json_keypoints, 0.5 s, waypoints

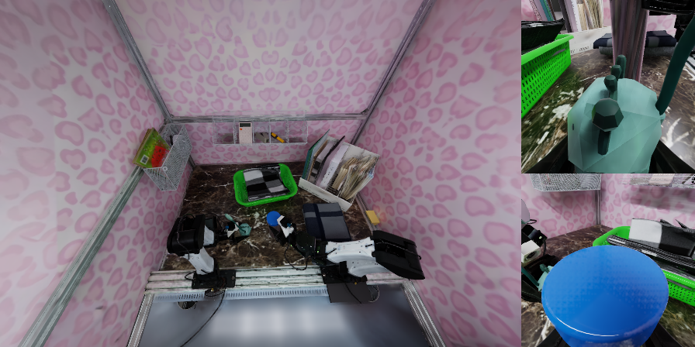R 199 5 150, 74 64 -19, 66 -75 3, 56. L 210 160 45, 22 -96 -17, -98 -21 -6, 62. Camera -108 66 898, 64 0 -77, -3 -100 -2
{"right": {"points": [110.0, -72.3, 173.6, 174.0, 33.3, 149.0, 224.1, -23.8, 151.5]}, "left": {"points": [184.3, 275.7, 65.0, 170.4, 151.7, 42.6, 250.1, 168.8, 47.8]}}

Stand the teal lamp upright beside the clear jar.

{"right": {"points": [110.8, -73.2, 169.1, 178.9, 29.2, 147.3, 223.6, -23.7, 148.5]}, "left": {"points": [173.7, 275.0, 54.1, 161.7, 151.3, 35.0, 234.6, 166.9, 33.7]}}
